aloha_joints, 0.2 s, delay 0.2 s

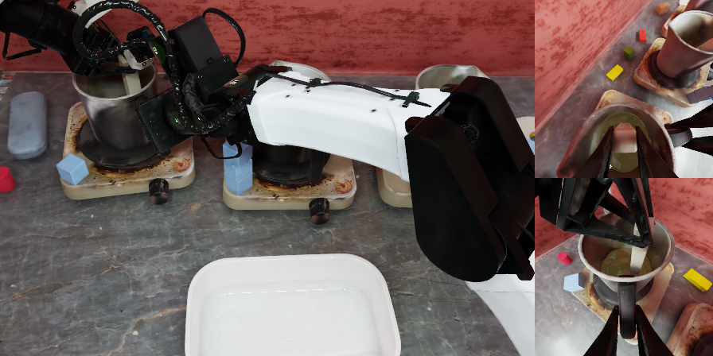R joints 48 138 118 -15 3 3, 451 181 131, 58 56 -59, 70 -72 0, 18. L joints 4 127 117 -54 39 50, 527 230 174, 38 -60 -70, -84 -55 1, 23. Camera -85 29 599, 67 -2 -74, 0 -100 2
[0.061, 2.215, 2.046, -0.934, 0.672, 0.874, 0.25, 0.831, 2.413, 2.052, -0.260, 0.044, 0.049, 0.19]

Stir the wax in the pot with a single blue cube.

[0.128, 2.265, 2.133, -1.012, 0.682, 0.956, 0.00, 0.831, 2.413, 2.052, -0.260, 0.046, 0.050, 0.00]
